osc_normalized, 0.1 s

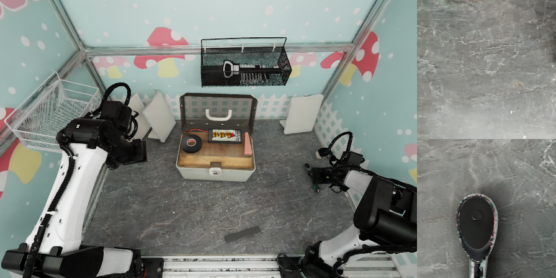R 359 -449 34, 57 4 -82, 6 -100 -1, 42. L 288 293 276, 34 6 -94, 19 -98 1, 68. Camera -55 44 795, 63 0 -77, -1 -100 0

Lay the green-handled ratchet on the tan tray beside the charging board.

[-0.004, 0.002, -0.017, 0.000, 0.000, 0.000, 0.11, 0.000, 0.000, 0.000, 0.000, 0.000, 0.000, -0.45]
